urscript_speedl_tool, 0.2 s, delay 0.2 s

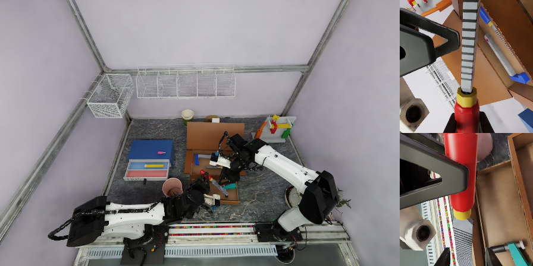R 91 716 303, -59 75 -29, 19 47 86, 34. L 16 698 317, 40 24 89, -55 83 2, 20. Camera 888, -1 77 63, 100 1 0

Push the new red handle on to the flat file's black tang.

speedl(in_tool([-0.002, -0.002, 0.004, 0.00, 0.00, 0.00]), a=5) # right
rq_move(161) # right
speedl(in_tool([0.002, -0.001, 0.000, 0.00, 0.02, 0.00]), a=5) # left
rq_move(255) # left
